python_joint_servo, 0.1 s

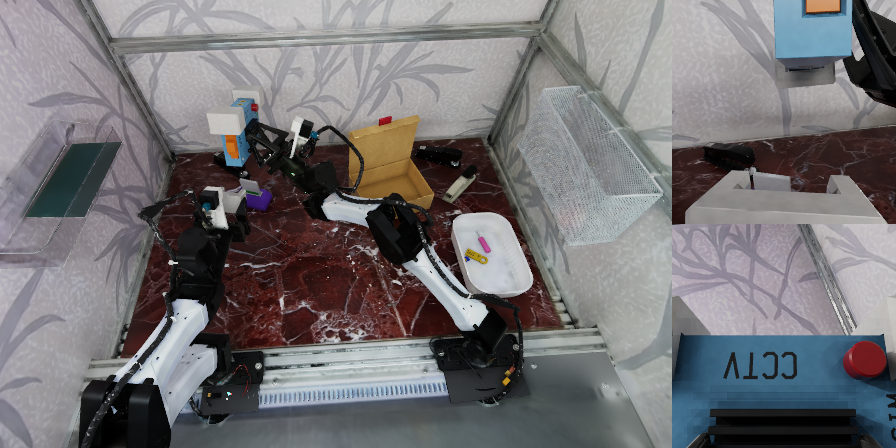R joints 43 154 122 75 -15 38, 456 191 320, 33 67 67, 94 -16 -31, 64. L joints -7 46 16 28 -2 3, 319 261 236, 99 -12 -3, -12 -99 -4, 67. Camera -199 32 872, 57 -2 -82, -6 -100 -2
right.servo_j([0.748, 2.690, 2.135, 1.310, -0.261, 0.663])
right.gripper.move(0.064)
left.servo_j([-0.128, 0.803, 0.287, 0.484, -0.032, 0.045])
left.gripper.move(0.067)

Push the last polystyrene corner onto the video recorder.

right.gripper.move(0.022)
left.servo_j([-0.219, 0.833, 0.301, 0.691, -0.122, 0.012])
left.gripper.move(0.025)
